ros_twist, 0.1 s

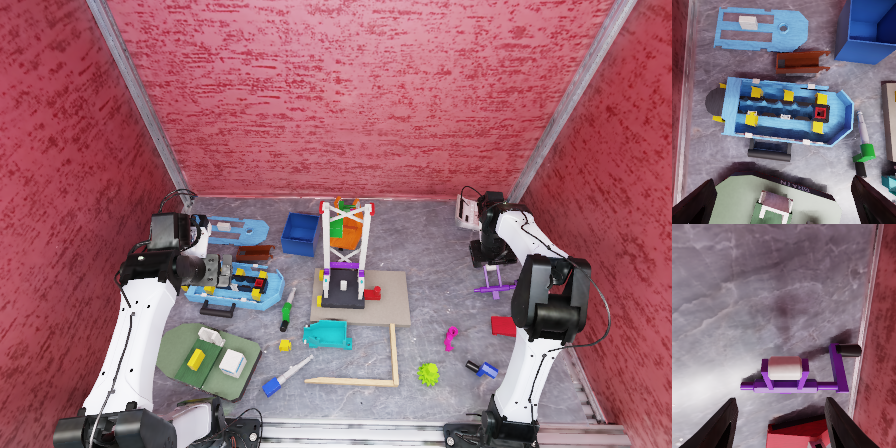R 418 -394 96, 9 -32 -94, -5 -95 31, 63. L 298 334 229, 53 0 -85, 1 -100 0, 97. Camera -122 37 898, 65 1 -76, 2 -100 1

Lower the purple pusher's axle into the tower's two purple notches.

right_twist: {linear: {x: 0.000, y: -0.006, z: -0.016}, angular: {x: 0.00, y: 0.00, z: 0.00}}
right_gripper: {position: 0.063}
left_twist: {linear: {x: 0.000, y: 0.000, z: 0.000}, angular: {x: 0.00, y: 0.00, z: 0.00}}
left_gripper: {position: 0.097}
